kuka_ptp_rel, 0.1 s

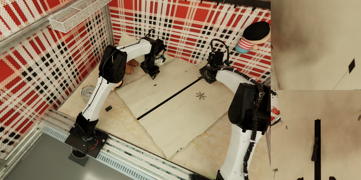R joints 15 131 104 -21 14 49, 588 -186 95, 69 -7 -73, -48 -79 -38, 29. L joints -18 137 123 -69 0 13, 471 147 71, 11 -5 -99, -52 -85 -2, 69. Camera -116 -7 700, 55 24 -80, 40 -92 0

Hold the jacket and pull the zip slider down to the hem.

R: PTP_REL {A1 -0.03, A2 0.03, A3 0.05, A4 -0.10, A5 -0.18, A6 0.07}
R: GRIP(27.9)
L: PTP_REL {A1 0.05, A2 -0.02, A3 -0.41, A4 0.37, A5 0.00, A6 0.05}
L: GRIP(69.8)
